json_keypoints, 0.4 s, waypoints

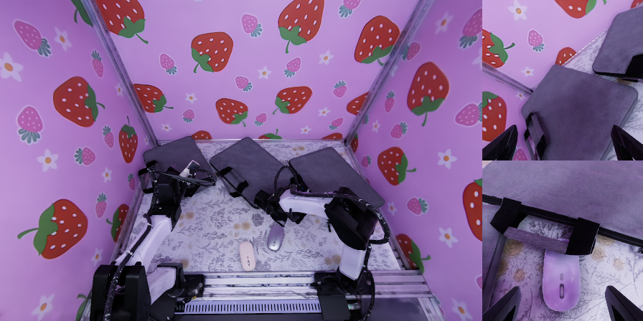R 290 -175 75, 49 -59 -64, -77 -64 1, 84. L 373 295 203, 93 -1 -36, -24 -77 -60, 92. Camera -123 63 879, 64 0 -77, -1 -100 -1
{"right": {"points": [232.1, -104.0, 152.3, 330.5, -141.7, 74.6, 250.5, -208.7, 75.9]}, "left": {"points": [260.9, 296.4, 246.4, 359.5, 252.4, 169.7, 386.1, 338.5, 236.8]}}

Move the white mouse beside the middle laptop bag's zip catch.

{"right": {"points": [242.4, -112.9, 122.4, 338.6, -151.8, 44.2, 261.8, -215.7, 45.3]}, "left": {"points": [260.9, 296.4, 246.4, 359.4, 251.9, 169.3, 386.3, 339.0, 237.1]}}
